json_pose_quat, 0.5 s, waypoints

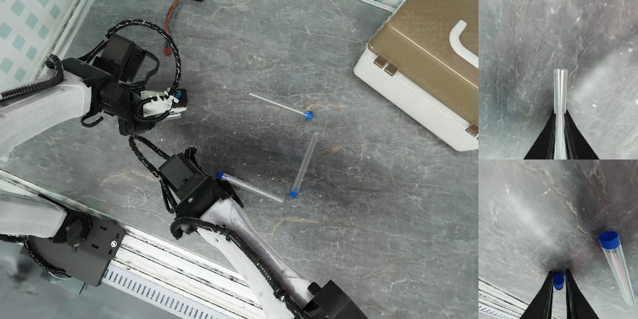R 150 47 13, 0 -1 -100, 83 -56 0, 14. L 277 265 14, 10 -17 -98, -84 -54 1, 13. Camera 155 -5 751, 15 7 -99, 39 -92 0
{"right": {"position": [0.150, 0.047, 0.013], "rotation": [0.002, 0.882, 0.471, -0.003], "gripper": 0.014}, "left": {"position": [0.277, 0.265, 0.014], "rotation": [0.053, 0.874, -0.475, 0.086], "gripper": 0.013}}

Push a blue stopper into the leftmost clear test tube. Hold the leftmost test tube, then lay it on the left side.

{"right": {"position": [0.155, 0.044, 0.065], "rotation": [-0.015, 0.898, 0.440, -0.015], "gripper": 0.000}, "left": {"position": [0.276, 0.264, 0.034], "rotation": [0.053, 0.874, -0.475, 0.085], "gripper": 0.000}}
